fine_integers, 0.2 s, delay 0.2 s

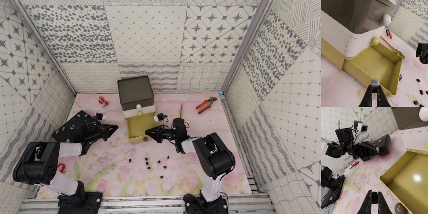R 316 0 144, 15 98 -14, 82 -20 -54, 11. L 352 189 121, 60 -76 -25, -64 -65 42, 9. Camera -91 -79 908, 61 2 -79, 4 -100 1
31629,-21,14438,-16304,-7347,-8368,1078,35177,18867,12112,19680,-4502,12183,906

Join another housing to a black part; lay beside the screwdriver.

37154,2904,19662,-11152,-11605,-11265,0,37218,9458,15175,14205,-10431,13376,0
